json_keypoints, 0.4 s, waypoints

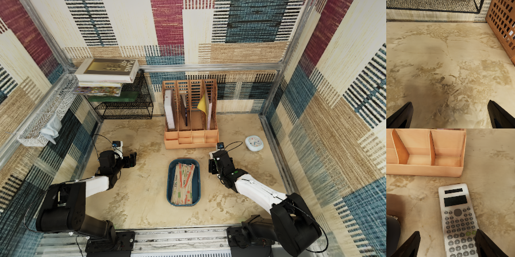R 326 -196 105, 73 4 -68, 5 -100 1, 70. L 396 301 85, 85 -7 -52, -6 -100 5, 92. Camera -112 -59 915, 63 -1 -77, -3 -100 -1
{"right": {"points": [238.0, -200.5, 185.9, 323.7, -151.1, 104.3, 328.5, -241.4, 104.8]}, "left": {"points": [293.9, 309.7, 146.9, 392.9, 245.1, 87.5, 399.2, 356.4, 81.8]}}

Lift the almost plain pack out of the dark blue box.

{"right": {"points": [231.6, -73.5, 225.5, 264.2, -30.0, 109.5, 263.7, -120.0, 110.5]}}
